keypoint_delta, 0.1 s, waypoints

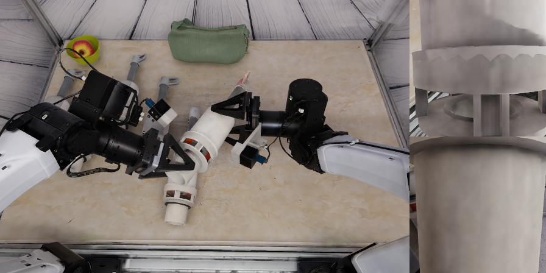R 25 505 305, -98 14 14, -9 -95 28, 70. L -53 473 182, 83 53 -15, 52 -85 -11, 51. Camera 695, -1 88 47, 100 1 0

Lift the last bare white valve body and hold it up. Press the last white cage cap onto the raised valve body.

R500497499498484503501514492 L499499503493513507511485506
